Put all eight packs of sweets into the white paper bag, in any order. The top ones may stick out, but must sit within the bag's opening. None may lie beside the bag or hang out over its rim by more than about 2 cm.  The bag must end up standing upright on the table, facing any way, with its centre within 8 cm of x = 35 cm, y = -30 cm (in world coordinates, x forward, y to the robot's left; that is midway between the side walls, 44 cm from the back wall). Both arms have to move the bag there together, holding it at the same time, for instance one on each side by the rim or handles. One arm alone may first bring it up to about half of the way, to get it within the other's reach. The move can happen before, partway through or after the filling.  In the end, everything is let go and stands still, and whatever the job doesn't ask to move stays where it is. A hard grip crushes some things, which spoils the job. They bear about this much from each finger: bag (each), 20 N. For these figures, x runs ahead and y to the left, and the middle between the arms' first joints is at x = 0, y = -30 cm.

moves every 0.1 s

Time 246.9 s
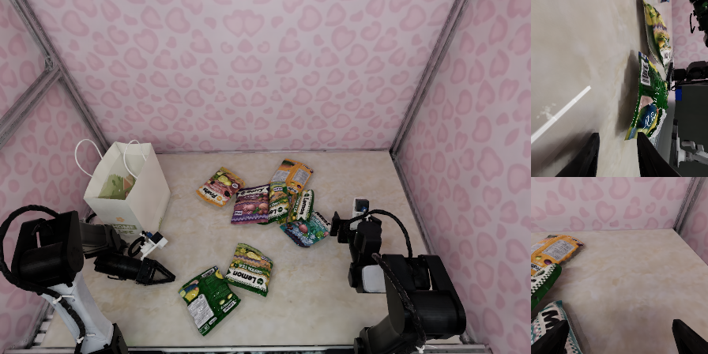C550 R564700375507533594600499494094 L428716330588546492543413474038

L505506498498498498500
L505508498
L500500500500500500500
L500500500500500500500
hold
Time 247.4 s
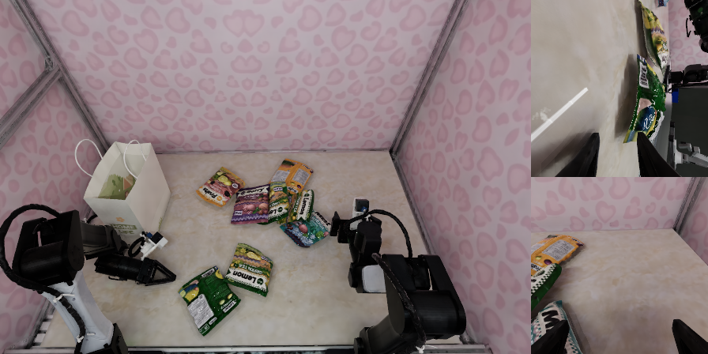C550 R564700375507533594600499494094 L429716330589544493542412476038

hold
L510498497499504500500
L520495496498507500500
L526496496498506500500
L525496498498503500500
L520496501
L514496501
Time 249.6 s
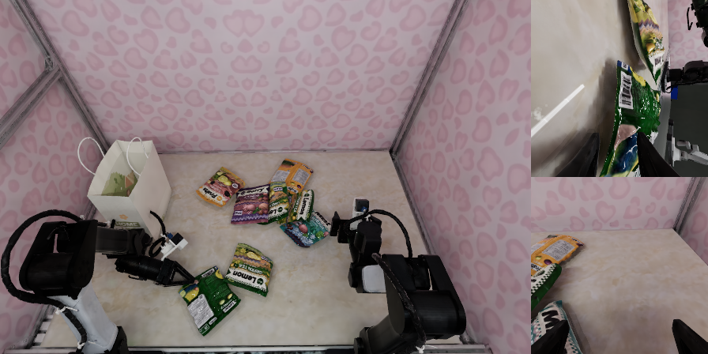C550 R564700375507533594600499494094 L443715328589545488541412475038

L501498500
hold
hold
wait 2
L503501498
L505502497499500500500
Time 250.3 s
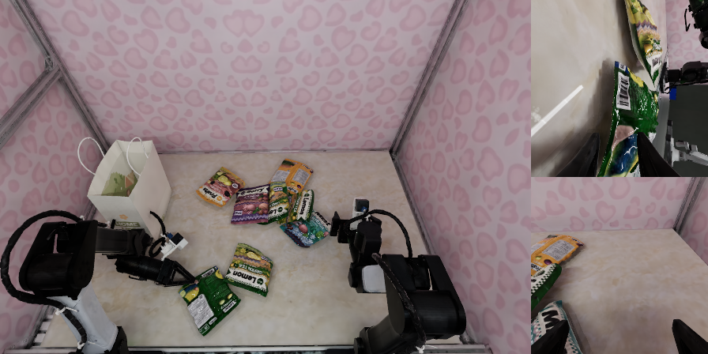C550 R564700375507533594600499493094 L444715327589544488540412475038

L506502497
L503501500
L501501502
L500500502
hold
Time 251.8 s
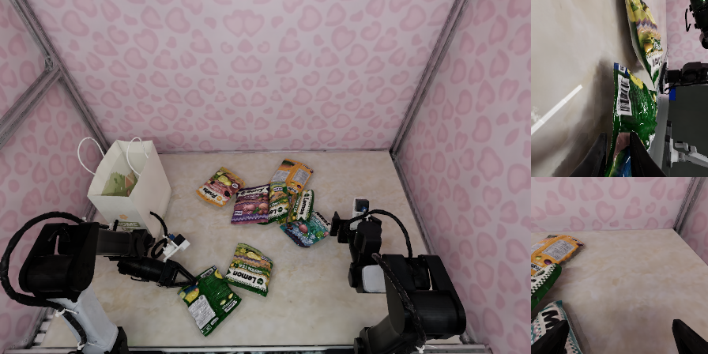C550 R564700375507533594600499493094 L445715327589544488540412476023

L500500500500500500494
L500500500500500500494
L500500500500500500494
L500500500500500500494
L500500500500500500494
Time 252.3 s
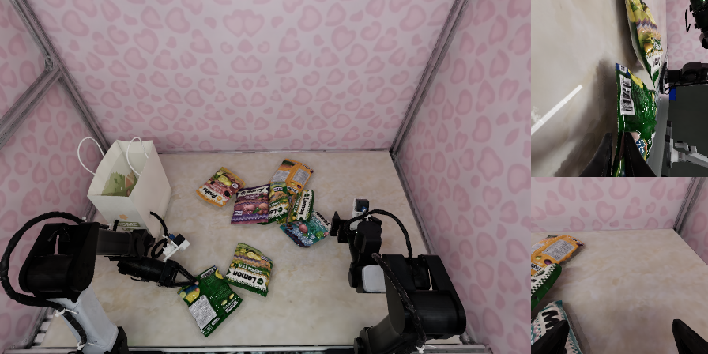C550 R564700375507533594600499493094 L445715327589544488540412476013

hold
hold
hold
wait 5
L496485501
L492469502
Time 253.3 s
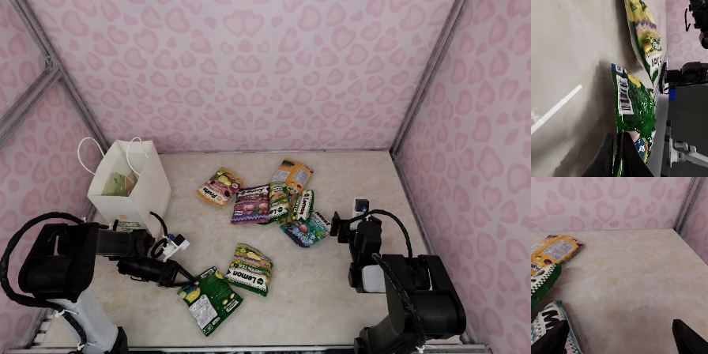C550 R564700375507533594600499493094 L445714327589544488540412476011

L491450501500499500500
L490439500
L496432491497495496500
L502430484494493494500
L504451484492494494500
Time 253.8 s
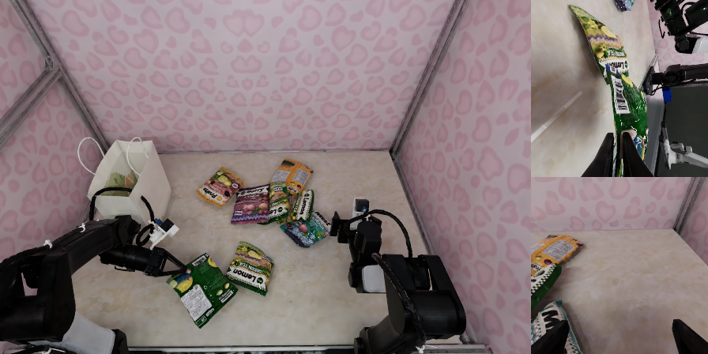C550 R564700375507533594600499493094 L443691326590544493540413471011

L503469491491495494500
L501487498491496495500
L501493501494497496500
L500493503495497496500
L500494504496497497500
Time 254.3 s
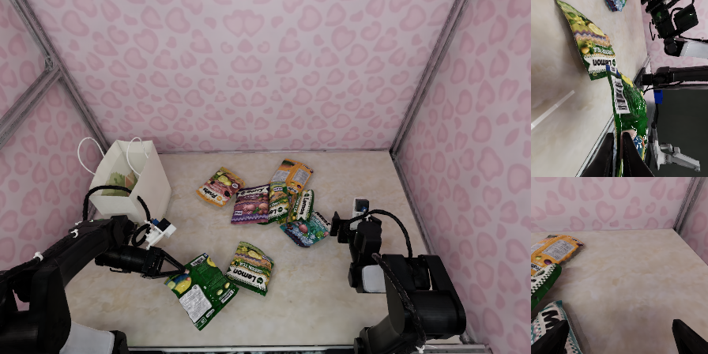C550 R564700375507533594600499493094 L444687324591541493539411477011

L500495504497498497500
L500496503
L500497502
hold
hold
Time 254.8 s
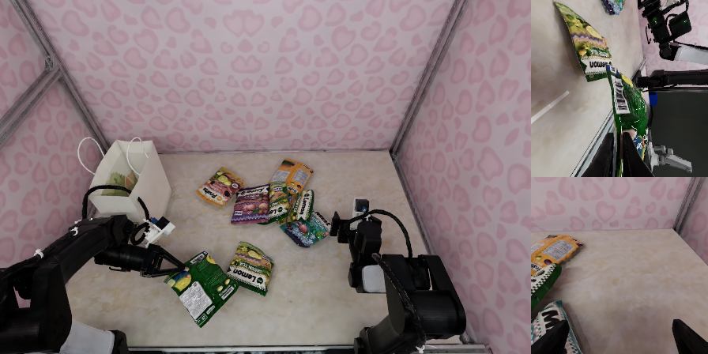C550 R564700375507533594600499493094 L444686325592539494537409480011

hold
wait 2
L492487505505498506500
L483474510510495511500
L476464513513492517500
L474462512513491520500
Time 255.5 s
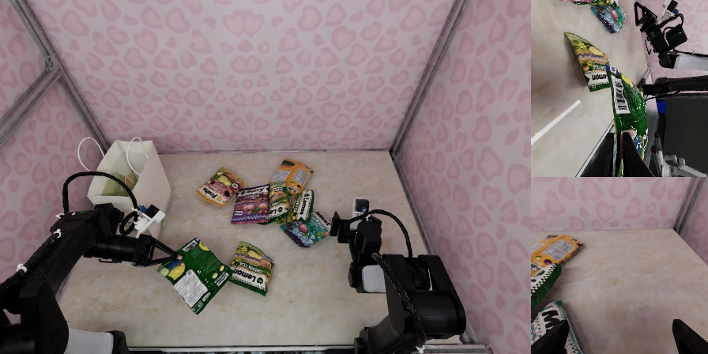C550 R564700375507533594600499493094 L439676330589545505544415471011

L474466510510490522500
L472469511508489522500
L471470512508488522500
L470468513509487523500
L469467513510487523500
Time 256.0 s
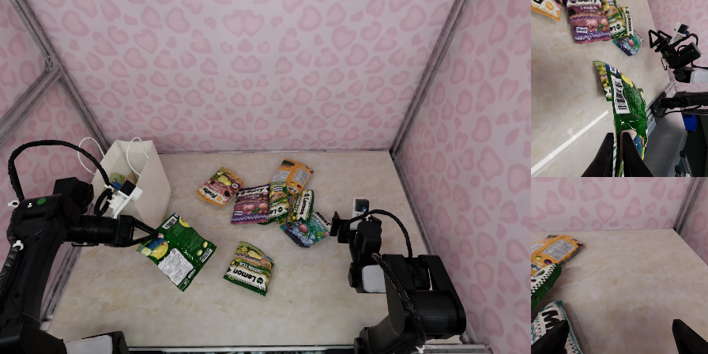C550 R564700375507533594600499493094 L430659336576560524565432466011

L468466514511486523500
L466466515511485523500
L465466516512485523500
L465464516513484523500
L463464517514484523500
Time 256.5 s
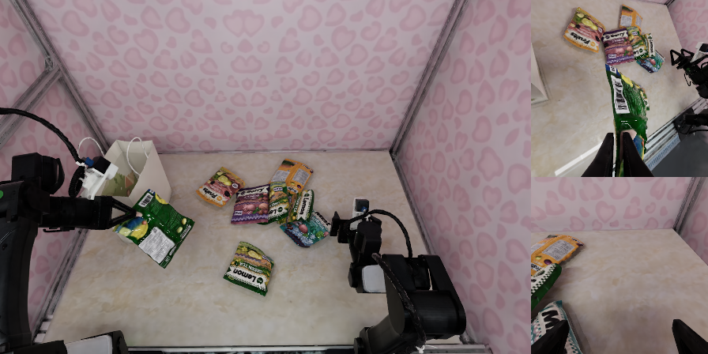C550 R564700375507533594600499493094 L421642341557570544582454467011

L462463517514483523500
L461462517514482522500
L459462518514482522500
L458461519515481522500
L455461524515481523500
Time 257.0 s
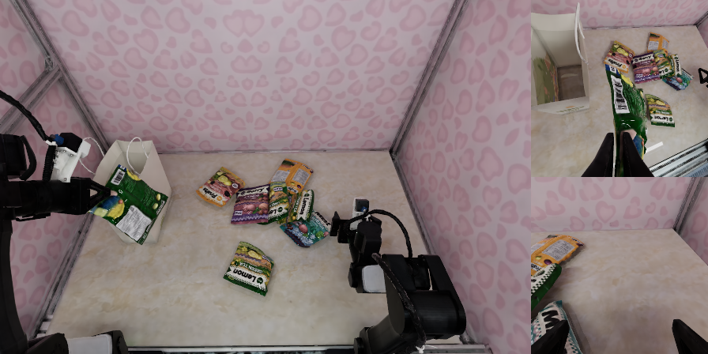C550 R564700375507533594600499493094 L411626344534570563594477475011

L453460528515480524500
L454466537513481523500
L457472543511482522500
L461477543510484520500
L467481548510486519500
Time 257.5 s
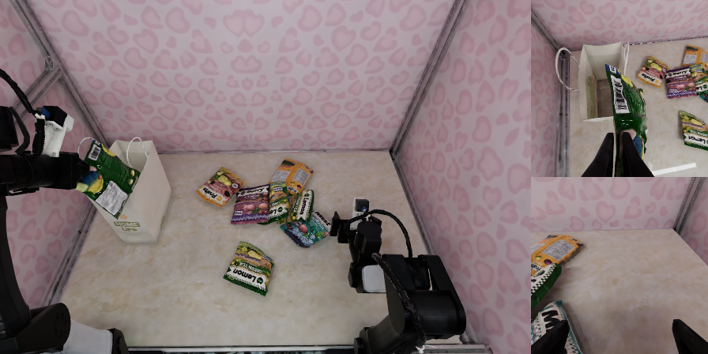C550 R564700375507533594600499493094 L399619355510571570599497488011

L472482550511487517500
L476481551513489516500
L478480542513490513500
L480481538513490512500
L483480535513491511500
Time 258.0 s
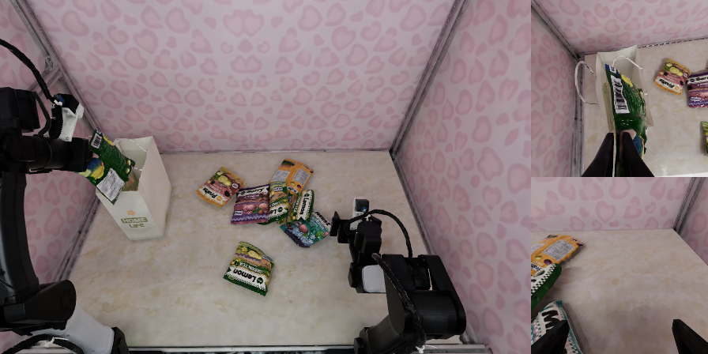C550 R564700375507533594600499493094 L396621367500572569599507492011

L486481534513491511500
L486482533512492510500
L486483530512492509500
L486484528511492508500
L486485526511492508500
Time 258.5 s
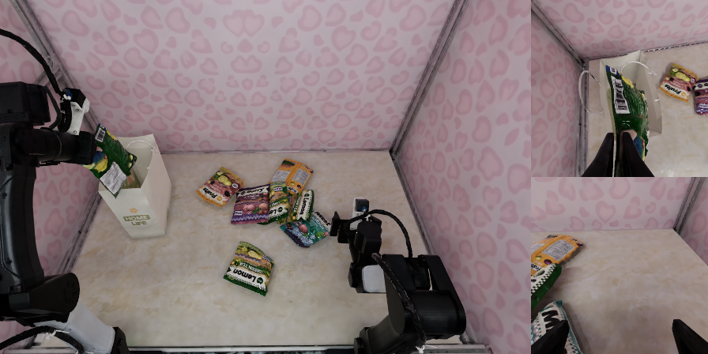C550 R564700375507533594600499493094 L396621373497571570599511493011

L487486526510492508500
L487488527510492508500
L487488527510492508500
L486488524509492507500
L487488521509493507500
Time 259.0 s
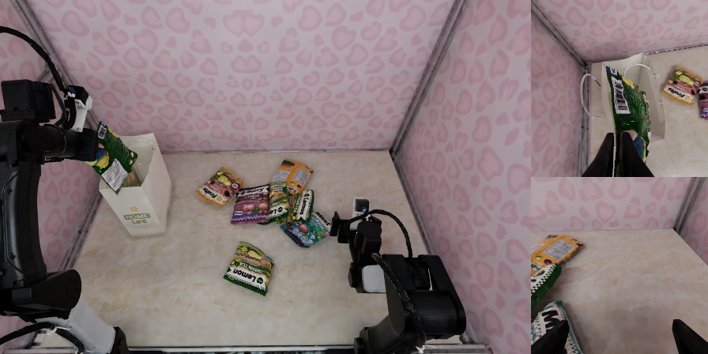C550 R564700375507533594600499493094 L395622376495570571599513494011

L487488520509493506500
L488488518509493506500
L488488518509493506500
L488488517508494506500
L489489514507495505500
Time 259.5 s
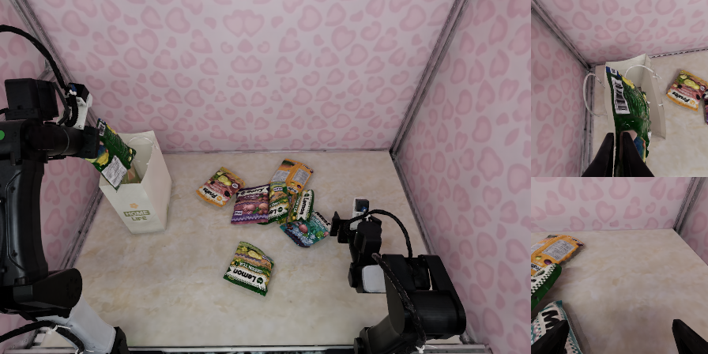C550 R564700375507533594600499493094 L394621378492568572599516497011

L491490511507496504500
L493490507506497503500
L497491503504498502500
L499491500503499501500
L501493498
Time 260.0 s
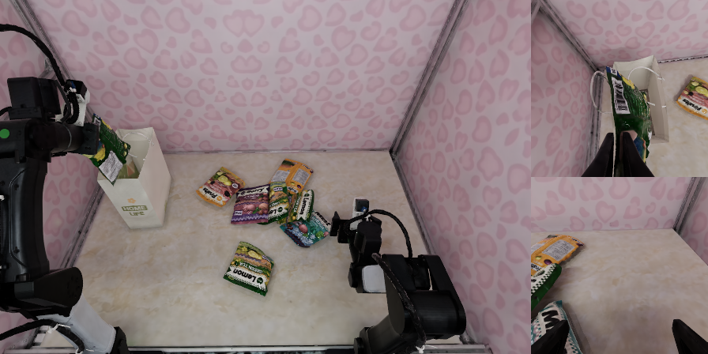C550 R564700375507533594600499493094 L392620381486566574598519502011

L502493499
L503494499
L502494498
L502497499
L502499499
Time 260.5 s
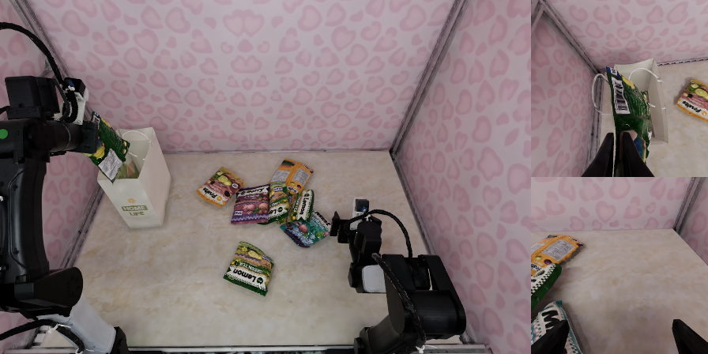C550 R564700375507533594600499493094 L392619381486564575598519502011

L502499499
L501499499
hold
hold
hold
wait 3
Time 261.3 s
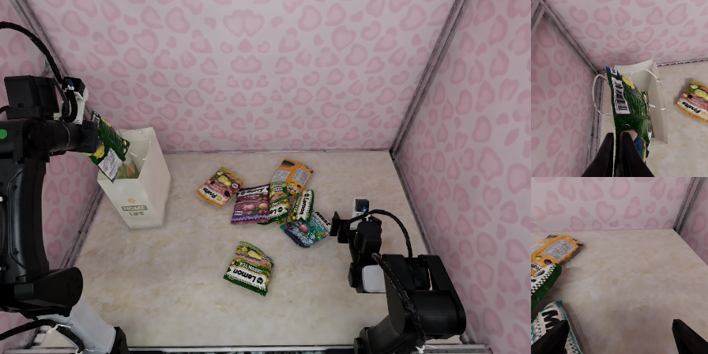C550 R564700375507533594600499493094 L392618381486564576598519502011

L500492489
L499483478
L498482470
L497492470497501500500
L495505473494501500500
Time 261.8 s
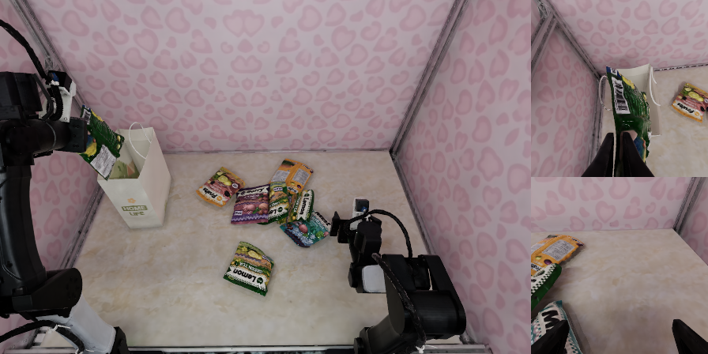C550 R564700375507533594600499493094 L392611374487561578598518502011

L496507479494500500500
L497503481496501501500
L498503482497501501500
L497503483497501501500
L497502483497501501500
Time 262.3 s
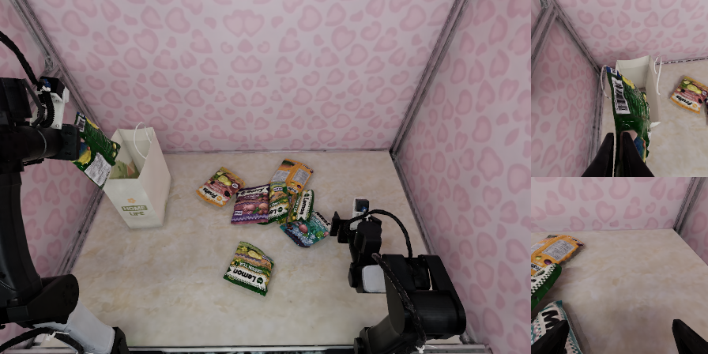C550 R564700375507533594600499493094 L392610368487563577598518502011

L497502485497501501500
L497504486497501501500
L497502486
L498501486
L498502489
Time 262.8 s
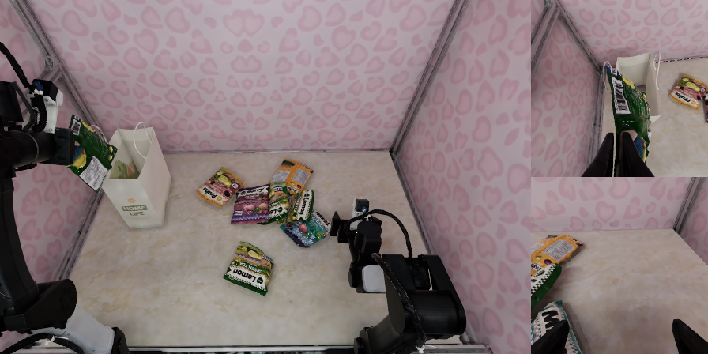C550 R564700375507533594600499493094 L391609364487562577598517502011

L498505493497501501500
L498508496497501501500
L498508497497501501500
L498507498497500502500
L497503498
